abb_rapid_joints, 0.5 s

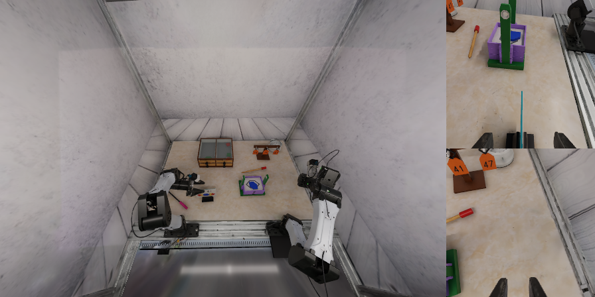R joints -30 47 58 -57 -10 -12, 216 -397 254, 68 -19 -71, -26 -97 1, 20. L joints 10 83 49 -74 68 104, 203 184 167, 3 -93 -36, -99 -7 10, 51. Camera -117 59 902, 65 -1 -76, -1 -100 0
T_ROB_R: MoveAbsJ [-29.8,46.6,58.1,-57.4,-10.2,-11.6], vmax, fine, tool0;
T_ROB_R: g_MoveTo 20.4;
T_ROB_L: MoveAbsJ [9.6,83.5,48.7,-73.9,67.5,103.6], vmax, fine, tool0;
T_ROB_L: g_MoveTo 50.7;

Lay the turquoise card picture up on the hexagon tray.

T_ROB_R: g_MoveTo 20.5;
T_ROB_L: MoveAbsJ [9.8,87.4,43.9,-66.7,66.9,104.7], vmax, fine, tool0;
T_ROB_L: g_MoveTo 34.7;
